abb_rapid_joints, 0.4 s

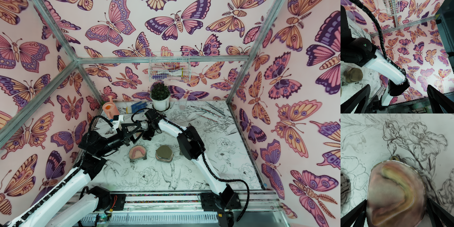R joints 42 145 122 -37 -20 -33, 410 135 22, 11 57 -82, 98 -19 0, 95. L joints -21 52 34 22 39 -77, 253 93 323, 49 -87 6, -24 -7 97, 95. Camera -49 -48 798, 64 0 -77, -1 -100 -1
T_ROB_R: MoveAbsJ [42.0,145.4,121.8,-37.0,-19.8,-32.6], vmax, fine, tool0;
T_ROB_R: g_MoveTo 95.0;
T_ROB_L: MoveAbsJ [-21.0,51.8,33.7,21.7,38.9,-77.1], vmax, fine, tool0;
T_ROB_L: g_MoveTo 95.3;

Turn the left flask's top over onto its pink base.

T_ROB_R: MoveAbsJ [43.4,149.3,130.3,-41.8,-18.7,-30.7], vmax, fine, tool0;
T_ROB_R: g_MoveTo 95.4;
